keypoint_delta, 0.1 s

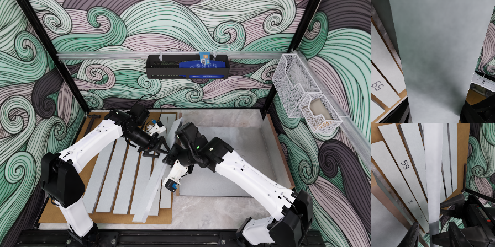R -68 640 347, -64 74 20, -71 -67 21, 38. L -96 675 409, 70 68 -19, 66 -73 -18, 61. Camera 895, -1 76 65, 100 1 0

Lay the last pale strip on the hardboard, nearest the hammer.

R538478498524514492518518517 L455502523481531512493500507
